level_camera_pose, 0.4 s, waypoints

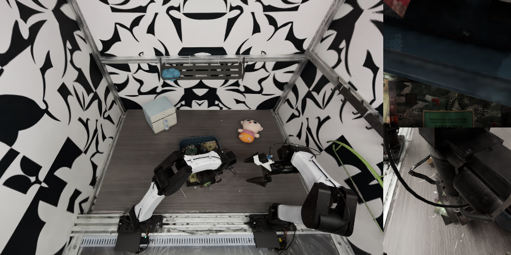R 257 698 310, -91 40 6, 7 0 100, 86. L 76 859 364, -24 95 20, 92 15 37, 87. Camera 883, 0 78 63, 100 0 0
R564675328409540506507500600086 L519715341476595520592515537087

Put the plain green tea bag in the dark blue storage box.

R564675327409540506507500600088 L518717341475595519592516537082
